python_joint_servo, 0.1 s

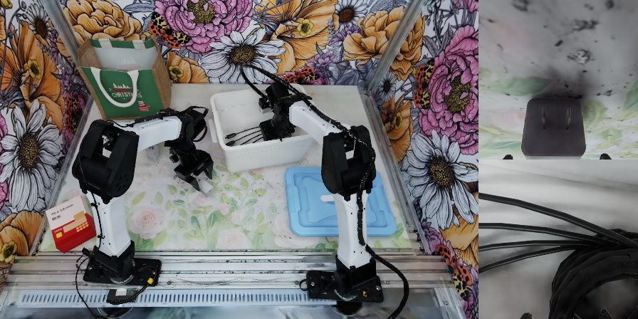R joints 23 128 105 -48 -2 -4, 466 -96 57, 30 15 -94, 46 -89 0, 40. L joints -22 112 76 -61 25 -75, 274 117 45, -25 -35 -90, 81 -59 1, 54. Camera -162 -7 844, 55 2 -83, 6 -100 2
right.servo_j([0.394, 2.238, 1.830, -0.831, -0.029, -0.067])
right.gripper.move(0.040)
left.servo_j([-0.378, 1.952, 1.327, -1.057, 0.430, -1.306])
left.gripper.move(0.054)

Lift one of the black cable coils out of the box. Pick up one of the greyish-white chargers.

left.servo_j([-0.382, 1.972, 1.302, -1.010, 0.415, -1.330])
